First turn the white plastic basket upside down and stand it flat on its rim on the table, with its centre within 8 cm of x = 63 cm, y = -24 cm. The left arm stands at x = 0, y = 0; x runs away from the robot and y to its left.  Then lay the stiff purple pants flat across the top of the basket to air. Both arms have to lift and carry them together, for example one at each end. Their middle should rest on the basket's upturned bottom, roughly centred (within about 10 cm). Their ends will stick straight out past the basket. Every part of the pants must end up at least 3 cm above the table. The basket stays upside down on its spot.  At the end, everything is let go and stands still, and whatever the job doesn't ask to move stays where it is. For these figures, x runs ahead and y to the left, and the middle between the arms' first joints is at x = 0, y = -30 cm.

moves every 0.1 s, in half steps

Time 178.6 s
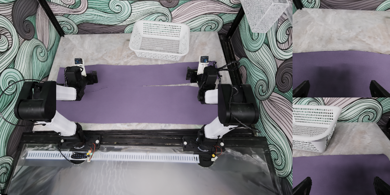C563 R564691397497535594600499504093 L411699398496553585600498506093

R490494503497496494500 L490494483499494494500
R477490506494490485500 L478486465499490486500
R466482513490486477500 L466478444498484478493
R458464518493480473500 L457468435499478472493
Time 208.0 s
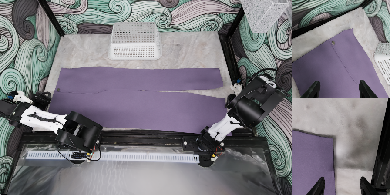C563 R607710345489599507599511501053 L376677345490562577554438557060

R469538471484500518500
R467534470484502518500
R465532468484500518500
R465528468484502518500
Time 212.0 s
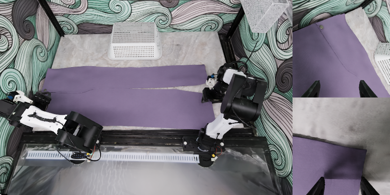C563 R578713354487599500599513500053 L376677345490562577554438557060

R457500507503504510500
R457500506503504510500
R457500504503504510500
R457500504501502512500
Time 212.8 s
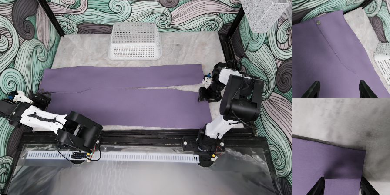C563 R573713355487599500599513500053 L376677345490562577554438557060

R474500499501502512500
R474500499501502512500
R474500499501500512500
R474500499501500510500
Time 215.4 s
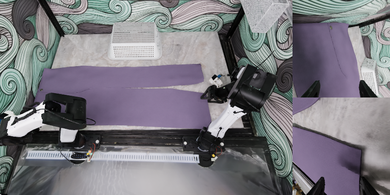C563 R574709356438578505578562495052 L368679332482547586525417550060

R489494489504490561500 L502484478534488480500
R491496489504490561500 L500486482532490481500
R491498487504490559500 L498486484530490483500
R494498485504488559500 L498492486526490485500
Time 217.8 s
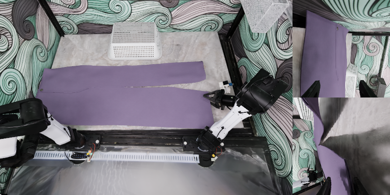C563 R572703357423547543543588481032 L366688324480532593495405532060

R513468528502564516500 L502516500509496495500
R515466528504562517500 L504512500506496497500
R519466526505556525490 L504508500506496497500
R524470525509550533490 L504506500506496499500
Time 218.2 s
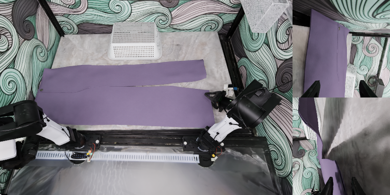C563 R573701359437547562538588473027 L366690324480531593493405531060

R522476520509534543481 L504504502506496499500
R521480512511524547485 L504502504506498499500
R517486506509514543490 L504500504
R516494502504510537490 L504498502
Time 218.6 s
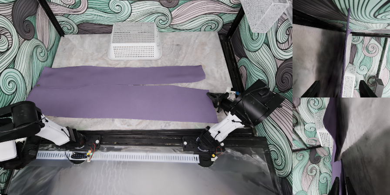C563 R576699361438530573515595473008 L366691323480531593492405530060

R518486504511506527491 L502498502
R518486504508504517493 L502496502
R516492502505504507494 L502496504
R512494499502504502495 L502496502
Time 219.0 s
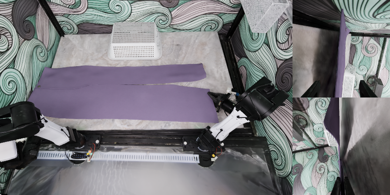C563 R576698361436521574506597477005 L366691324480529593492404529060

R512496499500504500495
R512498499
R512498501
R512500501
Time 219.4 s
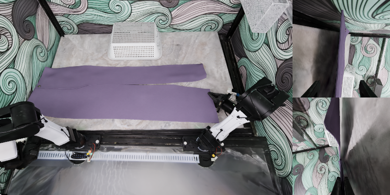C563 R577697361437521575505597477005 L366691324479529593492404528060

R510500503
R508500503
R504502502
hold
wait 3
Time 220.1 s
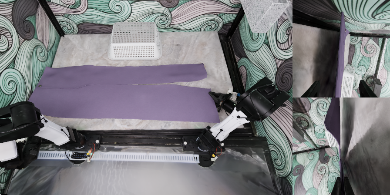C563 R578697361438521575505597477005 L366690324479529594492404528060

hold
L497510512502500502500
L493518525505500507500
L488528539509500509490
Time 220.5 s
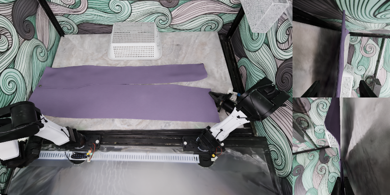C563 R578697361438521575505597477005 L367692326480527594491404526058

L481528542511498513490
L473522531508496515494
L465512526506494517490
L461504522502494518490
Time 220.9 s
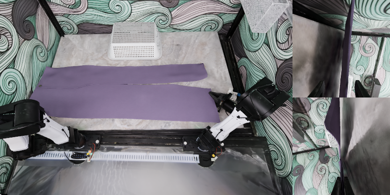C563 R578697361438521575505597477005 L368697333480523595491403522044

L464500520502496516495
L462496516502496514500
L462494514503496512500
L469492509501498514500
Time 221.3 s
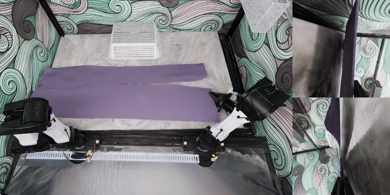C563 R578697361438521575505597477005 L367699336479522595491403521042

L471488509501498514495
L471488511500498516495
L476490516499500514500
L477490510498500516462
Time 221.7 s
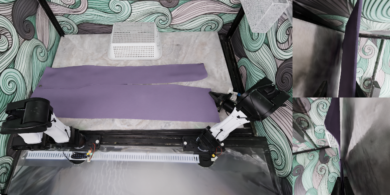C563 R578697361438521576505597478005 L366699338479520596490402519027

L474486503496498518462
R498504498 L476490499496498516484
R498506496 L478496498495496510495
R498504496 L478498498493496505500
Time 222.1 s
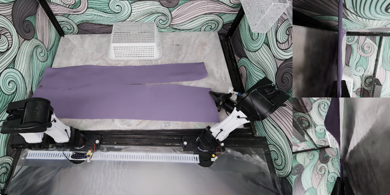C563 R578697361438520576506598479005 L365698339480518596496402518005

R498504498 L480498496493494505500
R498504498 L480500496494494503496
L480500496494494503496
L483502494494494503496
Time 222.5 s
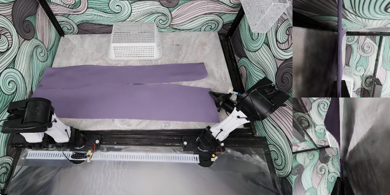C563 R578697361438520576505597478005 L365697339480518596496402518004

L483502494496494504496
L485500492496494504496
L485500492496494504496
L485502492496496504496
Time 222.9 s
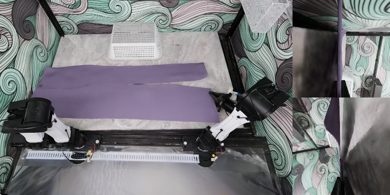C563 R578697361438520575505597478005 L365697339480518596496402518004

L485502492496496504496
L485502492496496504496
L485500492496496502496
L485500494496496502496
L485500494496496502496
L485500494496496502496
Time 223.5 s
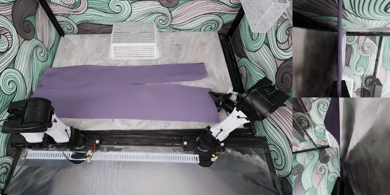C563 R578697361438521575506597478005 L365697339480518596496402518004

L485500494496496502496
R502480502 L486478497496496504496
R503460506502500502496 L488456501
R505430511 L489426505498496502496
R508404517 L493406511502498500496
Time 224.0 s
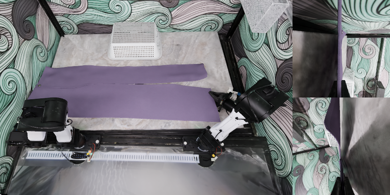C563 R577694361437523574505596474005 L364692339476522595497403522004

R512378521510502501496 L496384516508502499496
R514366524514502501496 L498368518510504501496
R513366528516502502496 L498364522512504501496
R515368532516502502496 L501366526512504501496
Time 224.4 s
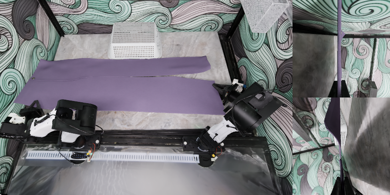C563 R577678363436523573504596474005 L365676342476521595497402521004

R518382538518504502496 L503386530512504501496
R520396542518504502496 L502400534510504501496
R519414546518504502496 L502418540510504501496
R521422550518504502496 L503426545512504503496
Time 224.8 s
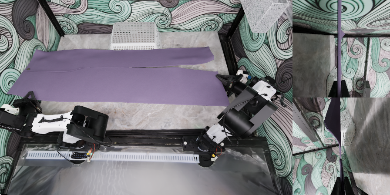C563 R578666368436521574504597475005 L365664347476519595498402519004

R522426557518504500496 L505436549512502503496
R524428561520502500496 L507438551514502503496
R525432567520502500496 L508444557514502503496
R527438569520500500496 L508448559516502504496
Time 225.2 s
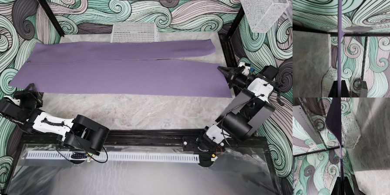C563 R580661376437519575503598478005 L367659355477518596497402517004

R528446575522500498496 L509456565516502504496
R530454582522500498496 L511464572518500504496
R531466588522500498496 L510478577519500506496
R531474590523500496496 L512488580521498506496
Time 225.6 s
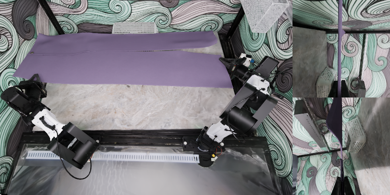C563 R583659388437514576502599483005 L370658366480515597497401514004

R530478592523500496496 L512498580521496506496
R530478594523500496496 L511496582523494507496
R523470567521500496496 L504486555521492506496
R521470565523500494496 L502484553523492507496
